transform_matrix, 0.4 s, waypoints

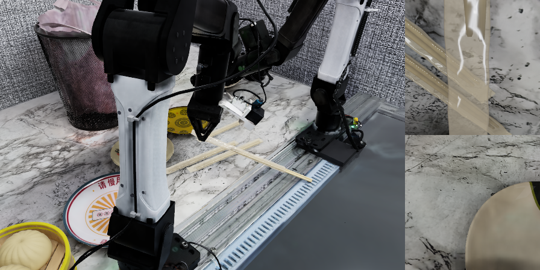R 367 -290 65, 85 6 -53, 11 -99 7, 54. L 138 25 104, 10 6 -99, -55 84 -1, 14. Camera -282 464 516, 57 -60 -57, -72 -69 0
right matrix: 0.522 0.109 0.846 0.367 0.117 -0.992 0.055 -0.290 0.845 0.070 -0.530 0.065; gripper: 0.054
left matrix: -0.832 -0.546 0.102 0.138 -0.543 0.838 0.056 0.025 -0.116 -0.009 -0.993 0.104; gripper: 0.014

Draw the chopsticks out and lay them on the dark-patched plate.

right matrix: 0.551 0.534 0.642 0.333 0.452 -0.837 0.308 -0.263 0.702 0.121 -0.702 0.076; gripper: 0.034
left matrix: -0.791 -0.591 -0.156 0.141 -0.574 0.806 -0.145 0.033 0.212 -0.025 -0.977 0.058; gripper: 0.008
